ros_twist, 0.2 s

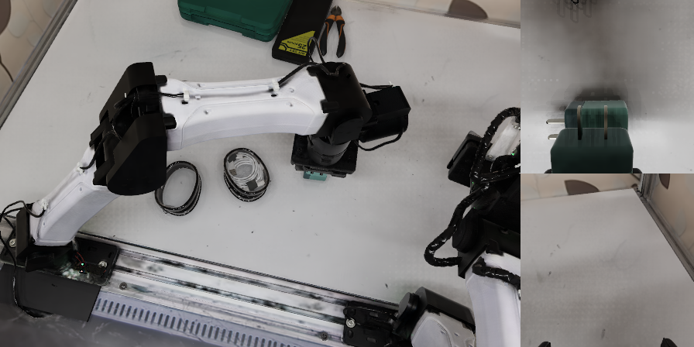R 297 -370 145, 89 -20 -42, -22 -97 0, 59. L 249 -111 63, 19 3 -98, 5 -100 -2, 38. Camera -85 -81 698, 42 10 -90, 22 -98 0

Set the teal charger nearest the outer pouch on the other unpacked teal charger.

right_twist: {linear: {x: 0.000, y: 0.000, z: 0.000}, angular: {x: 0.00, y: 0.00, z: 0.00}}
right_gripper: {position: 0.060}
left_twist: {linear: {x: 0.003, y: -0.002, z: -0.021}, angular: {x: -0.01, y: 0.00, z: 0.00}}
left_gripper: {position: 0.027}
